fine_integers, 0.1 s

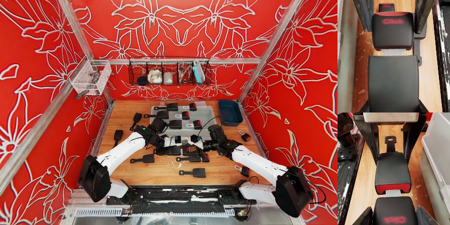R 204 -40 171, 5 88 -46, 100 -6 -1, 49. L 205 57 162, -2 -57 -82, -100 2 2, 48. Camera -129 66 887, 65 0 -76, 0 -100 0
20409,-3993,17143,-16088,-15126,-9655,4932,20505,5670,16157,18556,-18752,5638,4799

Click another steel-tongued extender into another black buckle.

20408,-4109,17028,-16187,-15077,-9621,664,20665,6140,15839,18864,-18769,5606,421
